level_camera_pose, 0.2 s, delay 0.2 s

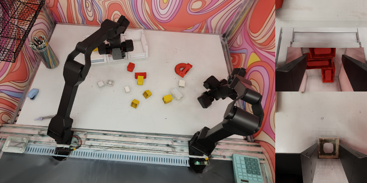R 375 789 404, -25 91 32, 80 0 60, 27. L -104 758 659, -5 96 27, -99 0 -16, 54. Camera 811, 2 88 47, 100 -2 0
R594697351475591532580500560027 L474689415495596527401500484054

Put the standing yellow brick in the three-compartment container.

R593689356476592532581500559000 L474683410498596528403504478056
